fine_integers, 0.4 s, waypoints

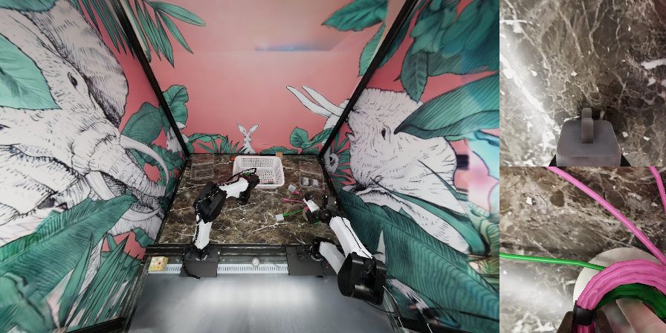R 198 -306 55, 39 15 -91, 37 -93 0, 15. L 288 101 40, 4 16 -99, 95 -30 -1, 35. Camera -119 63 900, 63 -1 -77, 0 -100 2
19848,-30647,5527,-29408,-5609,-6528,1541,28809,10145,3987,-24429,-17928,-1917,3490

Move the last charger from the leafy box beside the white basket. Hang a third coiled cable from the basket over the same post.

19874,-30653,5537,-29408,-5611,-6546,0,29356,9630,2504,-24446,-17992,-1872,1760
